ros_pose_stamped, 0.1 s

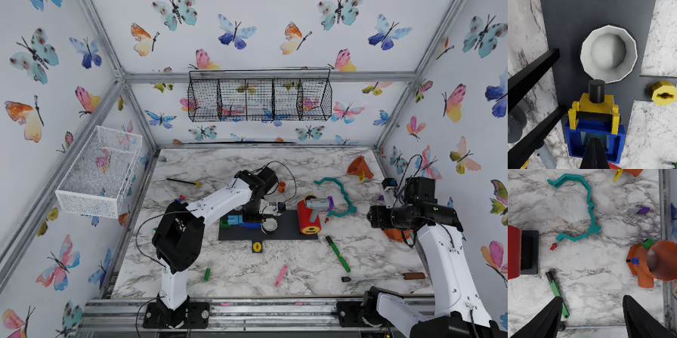R 246 -347 191, 47 0 -88, -1 -100 -1, 65. L 299 66 98, 12 -1 -99, -99 -1 -12, 0. Camera -114 60 881, 63 0 -77, -1 -100 0
right_pose: {position: {x: 0.2463, y: -0.3472, z: 0.1907}, orientation: {x: -0.970, y: 0.005, z: -0.244, w: 0.002}}
right_gripper: {position: 0.0652}
left_pose: {position: {x: 0.2988, y: 0.0660, z: 0.0982}, orientation: {x: -0.709, y: 0.703, z: -0.044, w: 0.039}}
left_gripper: {position: 0.0000}

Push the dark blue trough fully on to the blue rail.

right_pose: {position: {x: 0.2464, y: -0.3473, z: 0.1909}, orientation: {x: -0.970, y: 0.005, z: -0.245, w: 0.002}}
right_gripper: {position: 0.0643}
left_pose: {position: {x: 0.2990, y: 0.0634, z: 0.0959}, orientation: {x: -0.711, y: 0.700, z: -0.046, w: 0.043}}
